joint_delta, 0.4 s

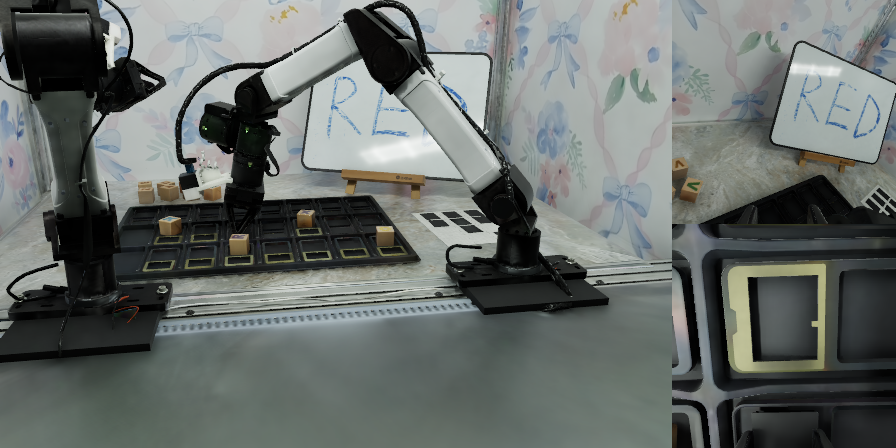R joints 56 132 105 -51 -7 -33, 255 114 23, 0 23 -97, 100 -1 0, 30. L joints 16 58 30 26 55 -21, 322 245 276, 76 -65 -3, -58 -71 40, 27. Camera -756 90 373, 93 -15 -32, -16 -99 0

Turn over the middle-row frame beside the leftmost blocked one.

R499501505496500499515 L500500500500500500501
